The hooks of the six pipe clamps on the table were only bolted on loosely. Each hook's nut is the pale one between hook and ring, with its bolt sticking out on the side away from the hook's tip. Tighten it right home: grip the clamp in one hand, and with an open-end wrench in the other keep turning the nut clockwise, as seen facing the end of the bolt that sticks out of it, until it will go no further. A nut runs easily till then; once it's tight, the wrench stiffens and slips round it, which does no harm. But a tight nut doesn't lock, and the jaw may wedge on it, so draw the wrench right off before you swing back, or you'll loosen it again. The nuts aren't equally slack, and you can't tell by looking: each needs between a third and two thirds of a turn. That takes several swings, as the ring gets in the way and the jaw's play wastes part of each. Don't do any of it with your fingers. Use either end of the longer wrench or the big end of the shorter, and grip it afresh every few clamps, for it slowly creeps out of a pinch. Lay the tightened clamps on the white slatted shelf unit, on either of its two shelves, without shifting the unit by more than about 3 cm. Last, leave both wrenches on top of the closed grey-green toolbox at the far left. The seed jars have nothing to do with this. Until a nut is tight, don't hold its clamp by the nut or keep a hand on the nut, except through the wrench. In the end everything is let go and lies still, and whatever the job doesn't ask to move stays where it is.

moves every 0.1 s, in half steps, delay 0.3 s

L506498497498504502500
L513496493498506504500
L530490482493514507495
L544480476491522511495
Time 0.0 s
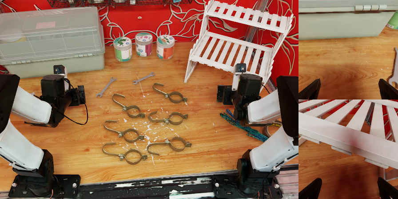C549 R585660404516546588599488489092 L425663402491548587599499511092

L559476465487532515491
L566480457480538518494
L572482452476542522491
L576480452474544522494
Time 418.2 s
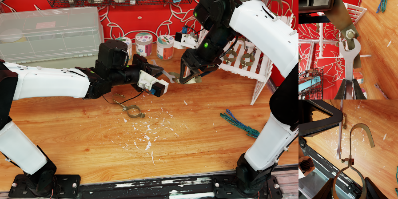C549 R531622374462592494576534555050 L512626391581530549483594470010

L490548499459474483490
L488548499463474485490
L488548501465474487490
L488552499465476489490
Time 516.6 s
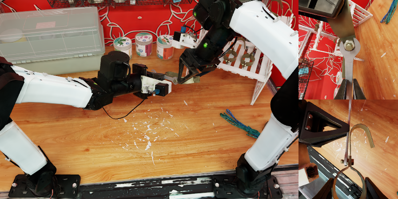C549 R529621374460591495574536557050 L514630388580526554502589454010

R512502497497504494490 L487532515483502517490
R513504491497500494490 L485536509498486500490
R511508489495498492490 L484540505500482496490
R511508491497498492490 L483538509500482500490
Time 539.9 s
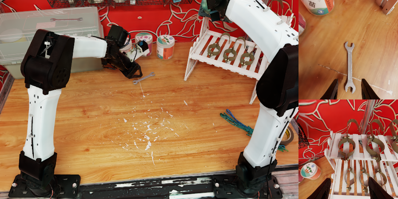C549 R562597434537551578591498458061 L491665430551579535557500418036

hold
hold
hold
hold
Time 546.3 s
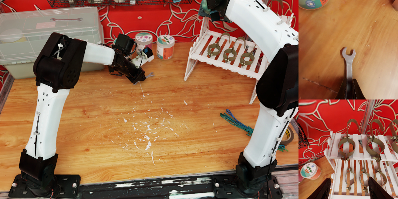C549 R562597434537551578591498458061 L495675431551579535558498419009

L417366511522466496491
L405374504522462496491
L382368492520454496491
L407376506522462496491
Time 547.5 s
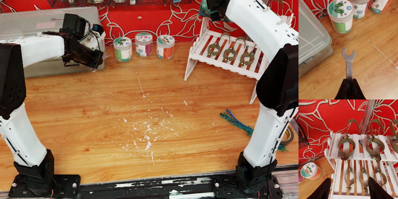C549 R562597434537551578591498458061 L453643423528575560590501457009

L399388482520460500491
L395388477520458500491
L376372474520452500491
L403374482524462502491
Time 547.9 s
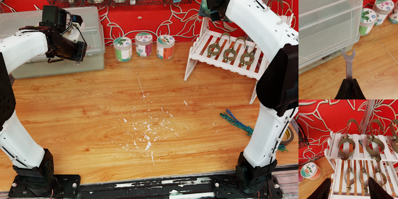C549 R562597434537551578591498458061 L438634421516573567597501476009

L405362484528462504491
L399362478526460504491
L419380479524468504491
L415380487524468504491
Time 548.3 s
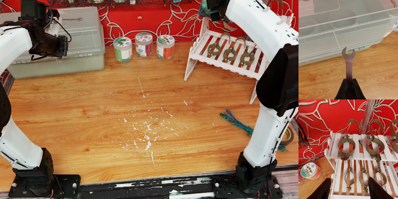C549 R562597434537551578591498458061 L423627418503573569600500495009

L424386492524472504491
L430390496524474504491
L430404522522476506491
L438424545518482505491
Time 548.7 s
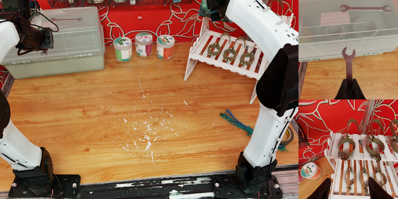C549 R562597434537551578591498458061 L411619417493571570599500510009

L455436540516486505491
L460442547516490505491
L465438555517492507491
L466430567519494508491
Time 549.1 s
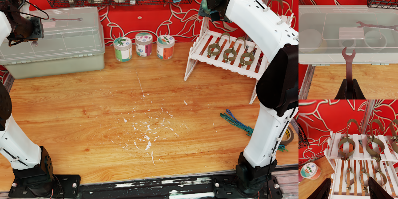C549 R562597434537551578591498458061 L402614422487569572598499519009

L466436573519494508491
L464436575519494508491
L466432571519494508491
L464434573519494508491
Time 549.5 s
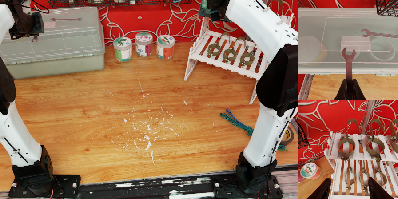C549 R562597434537551578591498458061 L399616432487570570598499520009

L464436571517494507491
L467438563517494507491
L470444554515494507491
L473446540513494507491
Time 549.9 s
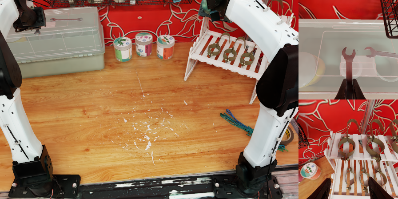C549 R562597434537551578591498458061 L396617443486569571598499520009

L473444534515494507491
L476438518515494507491
L479446508513494507491
L480454504514494505491
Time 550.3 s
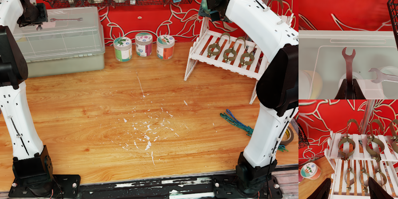C549 R562597434537551578591498458061 L394619455486568572598499520009

L480460504514494505491
L480460504514494505491
L480466504513494507491
L480472502511494507491
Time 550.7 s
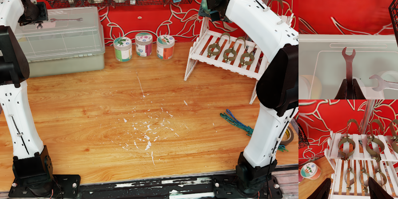C549 R562597434537551578591498458061 L393619457486568572598499520009

L482476501512494505491
L482478497510494505491
L483480493508494505491
L483480493506494504491
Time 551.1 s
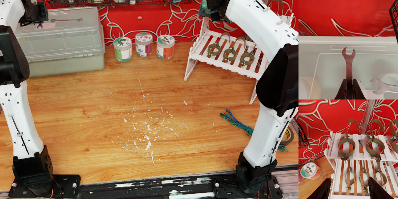C549 R562597434537551578591498458061 L393620458486566574598499520009

L483480491504494504491
L483480491502494504491
L485482489502494504491
L485482489502494504491
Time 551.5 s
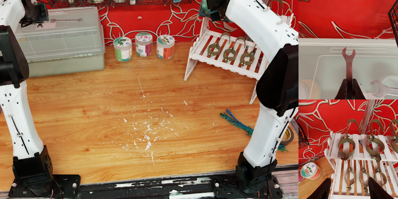C549 R562597434537551578591498458061 L393620459485564575598499520009

L485482491502494504491
L485482491502494504491
L485484491502494504491
L487484491502496504491
L489486491
L493486493
L498488496
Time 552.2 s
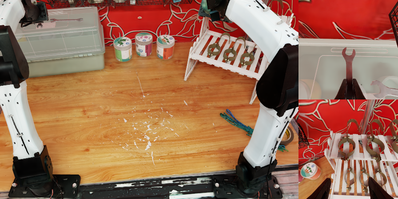C549 R562597434537551578591498458061 L392619459484564575598499522009

L506488498
L510488501
L510488501
L510488501
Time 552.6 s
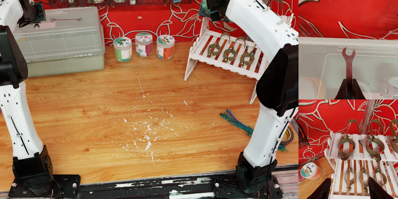C549 R562597434537551578591498458061 L390619458481564575597500524009

L510490503
L508490503
L508490505
L508490505
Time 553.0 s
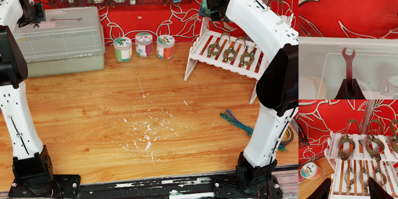C549 R562597434537551578591498458061 L390619457481564574597501524009

L506490504
L506490504504502498517
L504490504504500498517
L504490504504500500514
L502494504
L500496504
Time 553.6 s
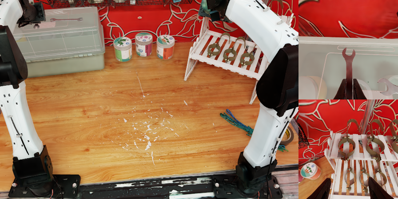C549 R562597434537551578591498458061 L390619457481564574597501524018

L498500504
L500496502
L500494498
L503484484
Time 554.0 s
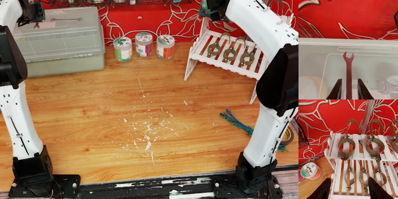C549 R562597434537551578591498458061 L390618457481564575597501524025

L504474474
L510470447
L516472427
L515488439
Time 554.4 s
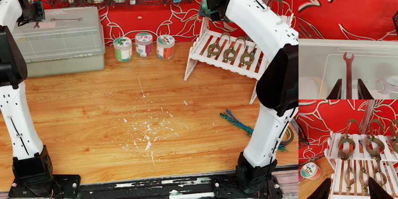C549 R562597434537551578591498458061 L390616457481563576597501524025

L513492441498500500507
L513504435496500498507
L519514419494500498500
L521502417498500500505
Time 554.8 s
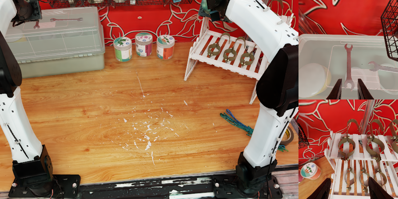C549 R562597434537551578591498458061 L392610447481562577597501524026

L521494419502500500505
L518494427
L512500449
L511504459
